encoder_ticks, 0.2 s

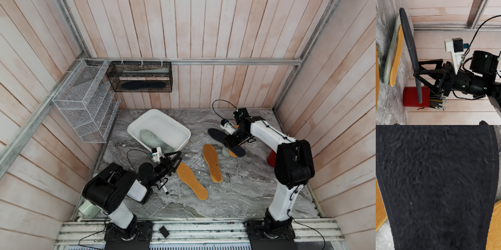R joints 13 109 84 -49 -9 -22, 402 -185 99, 22 23 -95, 59 -80 -6, 61. L joints -26 95 11 84 22 -90, 291 90 153, 67 -74 -1, 2 0 100, 55. Camera -122 49 892, 64 0 -77, -1 -100 0
2195,3287,3002,1491,1942,1801,61,1751,3129,2171,2998,2297,1023,55

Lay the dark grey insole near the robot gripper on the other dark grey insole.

2256,3233,2994,1509,1970,1857,20,1751,3129,2171,2998,2297,1023,55
